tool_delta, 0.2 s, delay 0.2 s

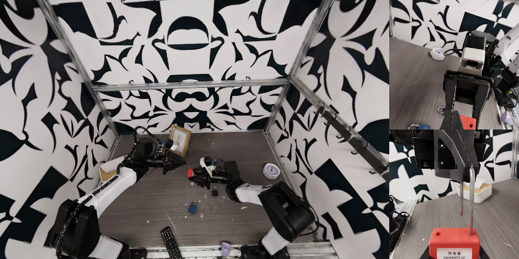R -25 670 350, -99 2 10, 11 23 97, 38. L -61 605 379, 98 20 5, 10 -28 -95, 3. Camera 877, -1 72 70, 100 2 0

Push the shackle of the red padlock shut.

R496497501475494527462 L499486503520490456497
